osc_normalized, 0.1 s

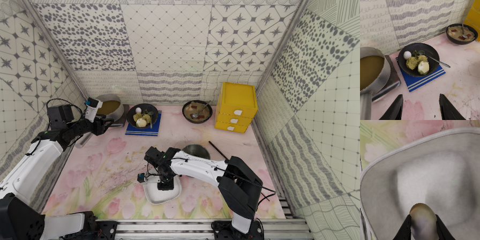R 167 12 64, -10 18 -98, 99 7 -9, 30. L 405 275 252, 75 -45 -48, -51 -86 2, 50. Camera -46 -58 800, 63 -1 -78, 0 -100 1

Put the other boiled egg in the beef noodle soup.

[0.086, 0.027, 0.025, 0.022, -0.019, -0.051, 0.43, 0.000, 0.000, 0.000, 0.000, 0.000, 0.000, -0.07]
